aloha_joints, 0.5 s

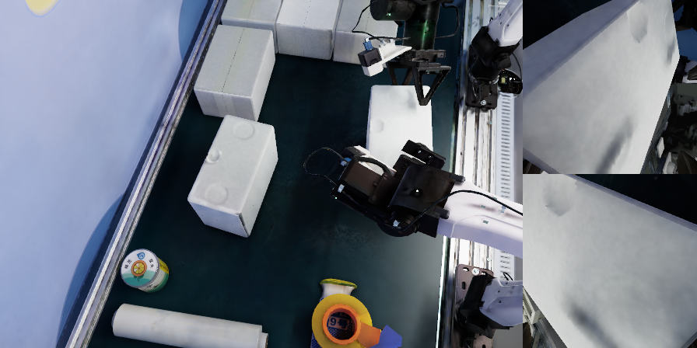R joints 29 79 67 -59 -40 12, 197 -72 203, -11 68 -73, 37 -65 -66, 97. L joints -16 77 64 -67 51 -1, 190 110 213, -13 -77 -62, -28 -57 77, 97. Camera 304 477 896, 19 -40 -90, -96 -25 -10
[-0.279, 1.339, 1.112, -1.172, 0.898, -0.016, 1.00, 0.514, 1.385, 1.176, -1.025, -0.701, 0.203, 1.00]

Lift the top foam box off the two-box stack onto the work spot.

[-0.472, 1.221, 0.859, -0.986, 0.961, 0.076, 0.99, 0.576, 1.229, 0.876, -0.905, -0.914, 0.015, 1.00]
